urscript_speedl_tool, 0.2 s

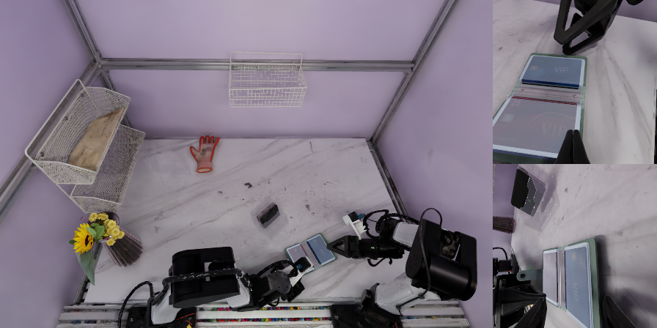R 308 850 323, -81 54 23, 58 78 22, 51. L 193 867 245, 78 43 45, 51 0 -86, 0. Camera 889, 1 78 63, 100 -1 0

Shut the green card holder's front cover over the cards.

speedl(in_tool([-0.012, -0.002, 0.020, -0.02, 0.02, -0.02]), a=5) # right
rq_move(121) # right
speedl(in_tool([0.000, 0.000, 0.000, 0.01, 0.01, 0.02]), a=5) # left
rq_move(255) # left
